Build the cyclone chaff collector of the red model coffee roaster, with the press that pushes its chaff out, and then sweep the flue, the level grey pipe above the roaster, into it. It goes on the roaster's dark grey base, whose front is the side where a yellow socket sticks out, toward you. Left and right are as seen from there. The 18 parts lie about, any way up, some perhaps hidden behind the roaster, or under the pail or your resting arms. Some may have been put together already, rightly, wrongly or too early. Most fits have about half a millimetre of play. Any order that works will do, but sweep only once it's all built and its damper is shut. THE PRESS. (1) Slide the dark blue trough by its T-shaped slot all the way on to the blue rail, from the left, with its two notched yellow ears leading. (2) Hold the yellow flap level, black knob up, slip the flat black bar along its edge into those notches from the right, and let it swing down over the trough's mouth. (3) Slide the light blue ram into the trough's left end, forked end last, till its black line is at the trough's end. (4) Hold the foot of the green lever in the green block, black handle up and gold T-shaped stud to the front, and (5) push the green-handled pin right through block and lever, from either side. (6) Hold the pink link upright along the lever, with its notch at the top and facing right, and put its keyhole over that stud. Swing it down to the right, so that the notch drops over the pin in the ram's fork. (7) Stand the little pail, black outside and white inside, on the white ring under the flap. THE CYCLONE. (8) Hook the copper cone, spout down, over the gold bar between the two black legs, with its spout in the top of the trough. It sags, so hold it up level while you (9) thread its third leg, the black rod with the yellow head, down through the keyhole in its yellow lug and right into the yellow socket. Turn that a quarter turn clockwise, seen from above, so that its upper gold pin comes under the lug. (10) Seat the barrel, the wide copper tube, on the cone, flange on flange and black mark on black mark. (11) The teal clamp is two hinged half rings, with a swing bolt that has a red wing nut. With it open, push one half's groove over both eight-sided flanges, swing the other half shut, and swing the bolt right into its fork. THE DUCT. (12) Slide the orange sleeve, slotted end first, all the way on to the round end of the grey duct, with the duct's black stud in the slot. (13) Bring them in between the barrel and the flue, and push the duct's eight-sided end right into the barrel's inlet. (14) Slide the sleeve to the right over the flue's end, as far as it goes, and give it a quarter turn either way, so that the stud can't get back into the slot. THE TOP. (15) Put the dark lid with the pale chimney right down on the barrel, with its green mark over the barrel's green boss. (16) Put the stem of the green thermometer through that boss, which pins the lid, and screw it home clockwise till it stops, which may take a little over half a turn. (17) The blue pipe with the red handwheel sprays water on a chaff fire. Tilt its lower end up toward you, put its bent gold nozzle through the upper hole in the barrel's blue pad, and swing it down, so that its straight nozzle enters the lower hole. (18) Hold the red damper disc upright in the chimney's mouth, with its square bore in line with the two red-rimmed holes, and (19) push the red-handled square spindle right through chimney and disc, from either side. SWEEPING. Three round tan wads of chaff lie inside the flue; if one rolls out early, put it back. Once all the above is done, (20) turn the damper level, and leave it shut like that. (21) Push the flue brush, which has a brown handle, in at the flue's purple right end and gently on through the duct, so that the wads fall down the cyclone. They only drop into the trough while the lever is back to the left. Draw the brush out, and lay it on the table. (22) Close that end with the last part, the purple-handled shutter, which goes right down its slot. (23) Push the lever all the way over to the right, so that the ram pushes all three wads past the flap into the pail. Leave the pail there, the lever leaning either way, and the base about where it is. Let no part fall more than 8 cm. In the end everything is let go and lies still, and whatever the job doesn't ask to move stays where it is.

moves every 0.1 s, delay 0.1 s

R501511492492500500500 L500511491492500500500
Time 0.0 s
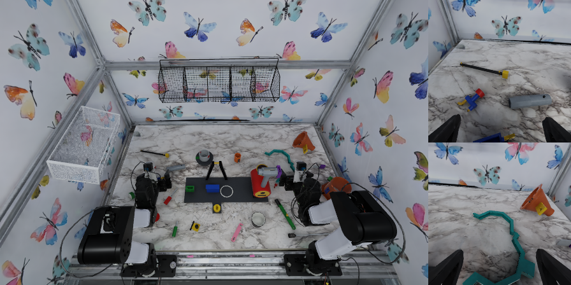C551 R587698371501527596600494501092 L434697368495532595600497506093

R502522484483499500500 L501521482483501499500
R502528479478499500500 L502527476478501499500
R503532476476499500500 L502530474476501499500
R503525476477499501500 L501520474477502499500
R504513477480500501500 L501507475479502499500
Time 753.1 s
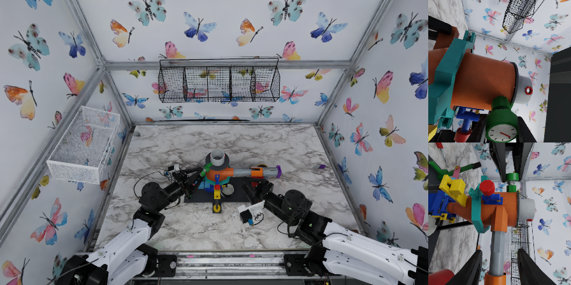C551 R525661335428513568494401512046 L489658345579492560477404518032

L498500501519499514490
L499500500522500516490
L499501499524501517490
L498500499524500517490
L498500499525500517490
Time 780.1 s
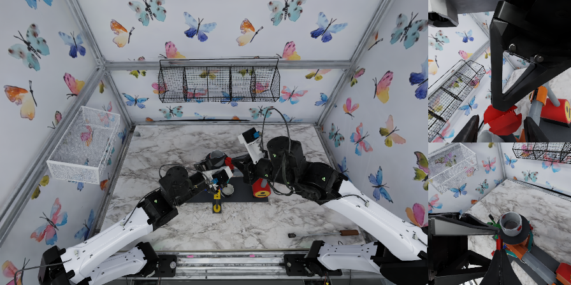C551 R513631338429547553568523570002 L511634339580504560545561435051

L485512486496500503500
L477510481497500503500
L474510480498500502500
L481515487497500503500
L489520494496499504500
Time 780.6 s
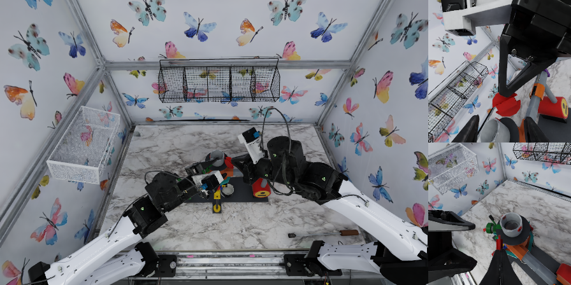C551 R513630338429546553567524570002 L503630332580501560547561437051

R497501497499491498499 L491536498491498509500
R493501495498483496499 L488550500487496514500
R492501497498479494499 L479556499484493516500
R493506500499479491499 L473558499483492516500
R494511499499479490499 L470557498484491516500
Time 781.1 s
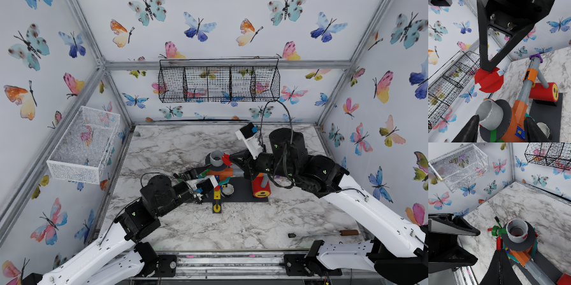C551 R511626338423545544558522579002 L499638331578513562543560433051

R495513499500479490499 L468558498483490514500
R495513501500479490499 L467558497481490513500
R496513502501480490499 L467556497481490511500
R496515505502479490499 L467555497480491508500
R496519506502478489499 L468555494480492505500
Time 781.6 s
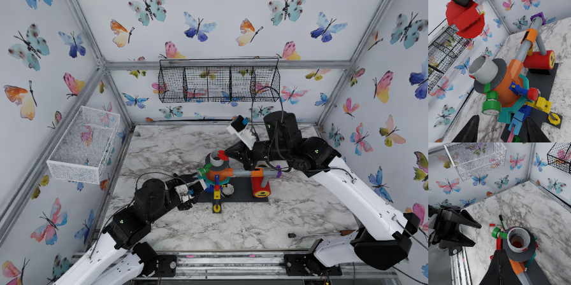C551 R507625342418550528539513591002 L486651331566532568545555430051

R498519504501481490499 L476549494482494503500
R498522504501482491499 L478548493482495500500
R499523503502483491499 L478547493482495498500
R499520504502485492499 L479544494484495497500
R499520505502487493499 L481544494485496495500
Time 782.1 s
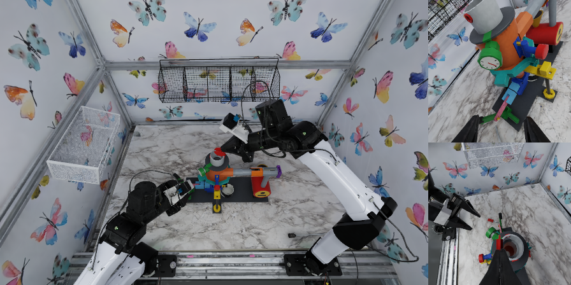C551 R504628347418554516520502598002 L473665332556545570555543428051

R499521505501488493499 L481544495485496494500
R500519504500490494499 L482541497487495494500
R500518504499491494499 L483541497489496493500
R501519502498492494499 L482540498491497493500
R502518501498493495499 L481538501492496493500
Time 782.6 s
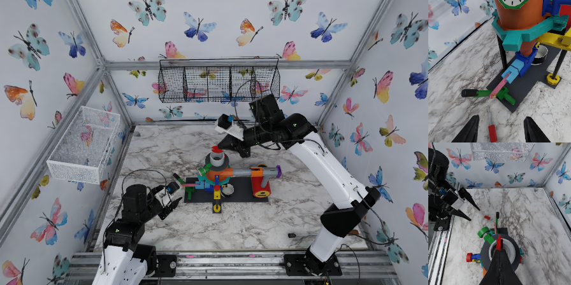C551 R502630351419557510507492599002 L460680333549553570568527432051

R503519500497494495499 L482536502494497494500
R503518500496494495499 L484537502495497494500
R502518501496494495499 L481540502495496494500
R502517500495495495499 L487531501496498495500
R503517498494496496499 L488530500496498495500
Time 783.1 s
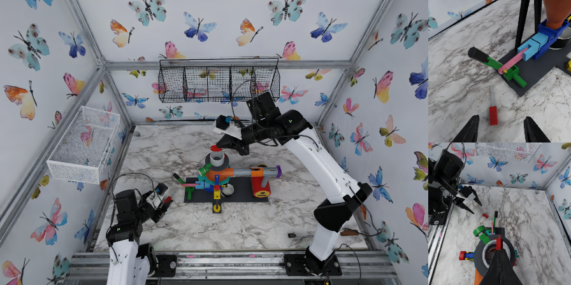C551 R501632353419558508500488599002 L449693335542556571579516440051

R503515498494497496499 L488531499496498495500
R504514498494498497499 L486535497495496494500
R503514498494499497499 L489533496496497495500
R503515498493499497499 L496522497498499496500
R503514498493499497499 L499517497499501496500
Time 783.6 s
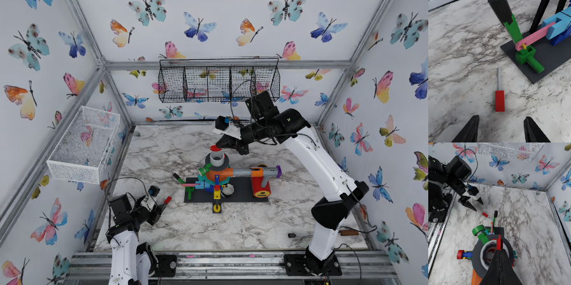C551 R501632353419559507498486599002 L443703335539559570584508446051

R503515498493499497499 L500516496499501496500
R503515498493500497499 L500519494497500495500
R503513498493500497499 L503519492497500495500
R503511498494500497499 L503516493497500496500
R502509498496500498499 L504515493497501496500
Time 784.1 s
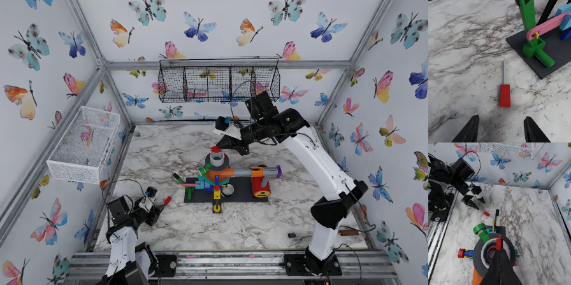C551 R502634353420560504498490600002 L439708335539560570586504449051

R501505499 L504515493497501496500
L504515492497500495500
R500497499 L505514492497501495500
R500496499 L507512492498501496500
R500496499 L508508493499502497500
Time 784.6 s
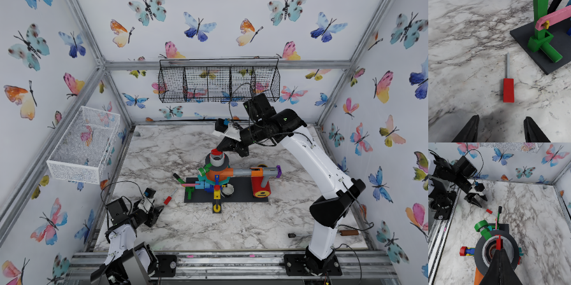C551 R502636353421562502497493600002 L438710335538561569587501451051

R500497499 L509507493499502497500
R500497499 L509507493499502497500
R500497499 L509507493499502497500
R500495499 L508506493499502497500
R500495499 L506503496
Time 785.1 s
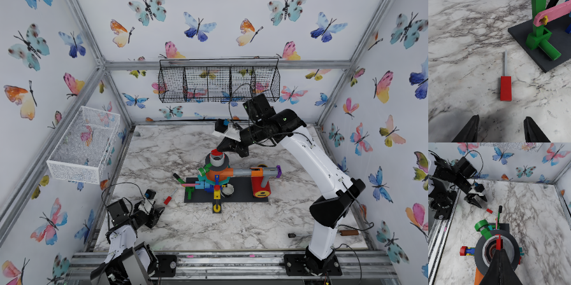C551 R502637353421562502497493600002 L439712334539561569587499451051

R500495499 L503501498
R500495499 L502501499
R500496500
R500498500
hold
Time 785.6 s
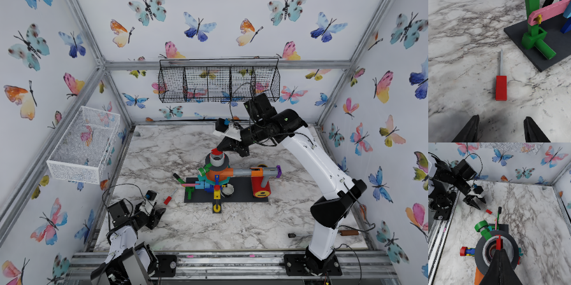C551 R502636353421561503498492600002 L440712333541560568586498450051

hold
L499500503501500501482
L499499506502500502482
L498499507503500503491
L499501507
L499503507
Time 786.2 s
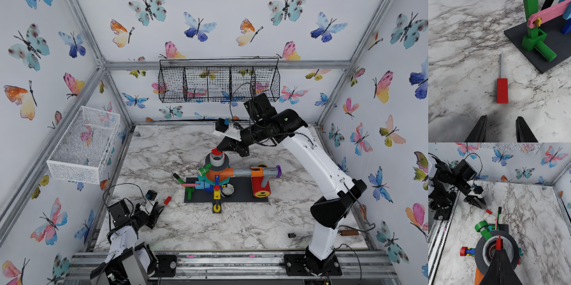C551 R502636353421561503498492600002 L440712334541559569586501449034

L499504507
L498504507499497501500
L497504507499497501500
L497505507499497501500
L497505507499497501500
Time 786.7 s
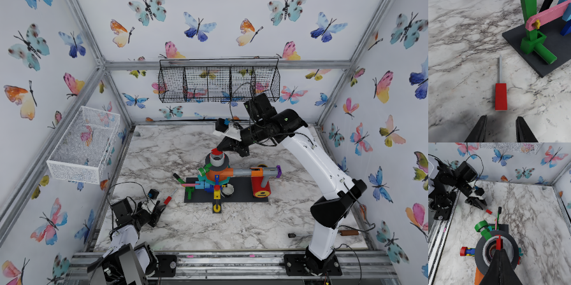C551 R502636353421561503498492600002 L442713336542558569585501447034

L497505507499497501500
L497504507500496502500
L497504507500496502500
L497504507500496502500
L496504508500496501500
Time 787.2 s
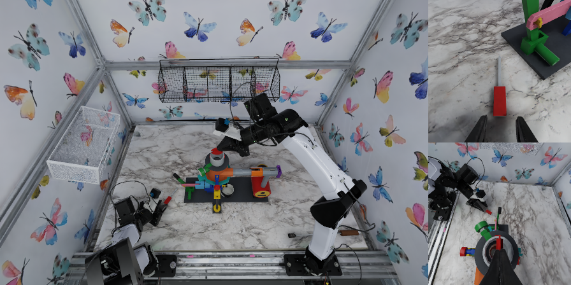C551 R502635353421561503498492600002 L443714337542558569585501447034

L496504508499497501500
L497504507499497501500
L498504507500497502500
L498503508500497502500
L497505507499496501500
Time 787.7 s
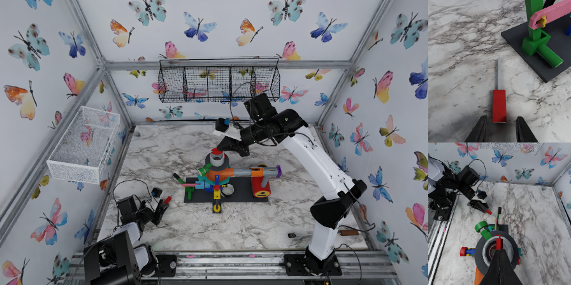C551 R502635353421561503498492600002 L444716339543559569585500447034

L496505507499496501500
L497506505498496501500
L499507504498497501500
L498505503498497501500
L497504503499497501500
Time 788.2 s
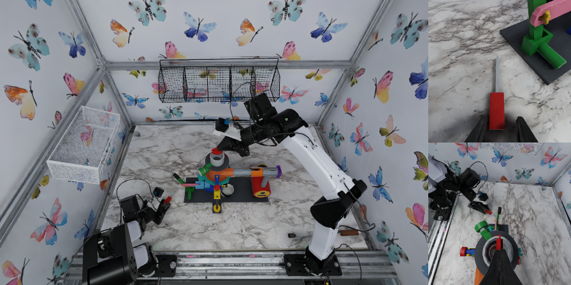C551 R502635353421561503498492600002 L445718339543560568585498447034

L495501504499497501500
L496502503499497501500
L496502503499497501500
L496502503499497501500
L496501502
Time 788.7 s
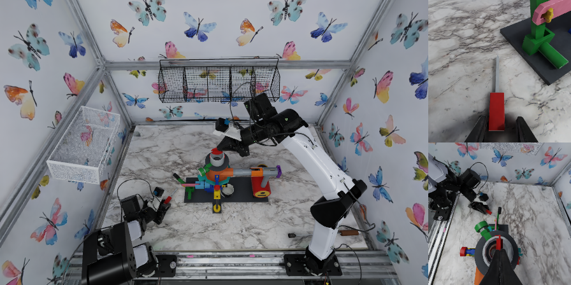C551 R502635353421561503498492600002 L445718340543560568585498448034

L497500502
L498500501
hold
L499500501500500501474
L499500500500500501474
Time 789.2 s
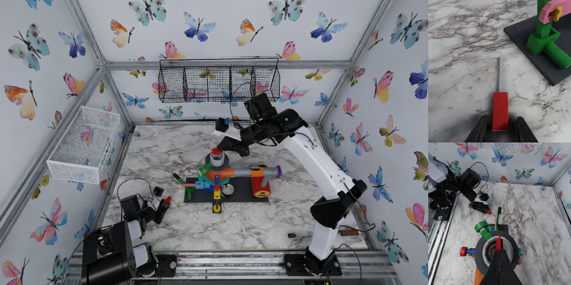C551 R502635353421561503498492600002 L444718340541560568586498450021

L500500500500500500488
L500500500500500500493
L500500500500500500493
L500500500500500500493
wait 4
L503501494496500498490
L505502488492500497490
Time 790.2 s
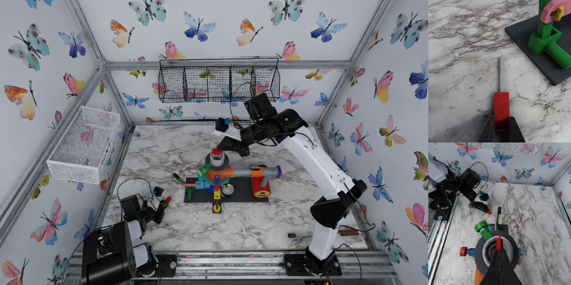C551 R502635353421561503498492600002 L444719340541561568587499450016

L505497487491500497490
L504491490492500497490
L502484496497500498490
L500480501500501499490
L498478508505501501490
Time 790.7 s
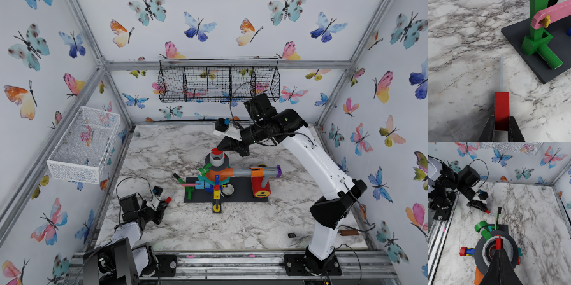C551 R502635353421561503498492600002 L445714338541563566587496450016

L496475515510501503490
L495472520516503507490
L493469525521505510490
L492465528526507514490
L491463529528508516490
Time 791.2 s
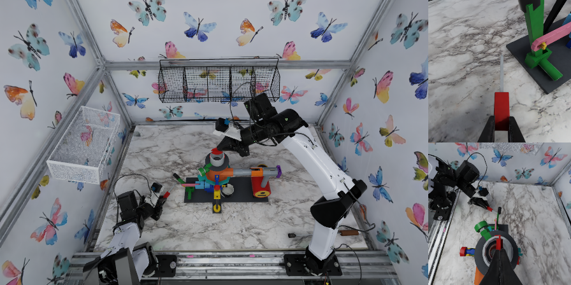C551 R502635353421561503498492600002 L443708343538556573585509449016

L493462528529509518490
L494462525529509518490
L496460523529510519490
L497460520529510519490
L500460517528510519490
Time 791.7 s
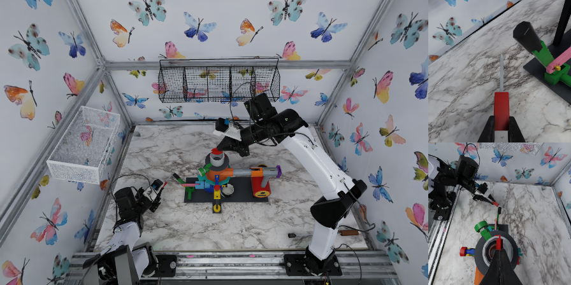C551 R502635353421561503498492600002 L440699351535542583577537448016

L502460515527509519490
L505462512525509518490
L506463510524509517490
L513464508522513516490
L518464507520516515490
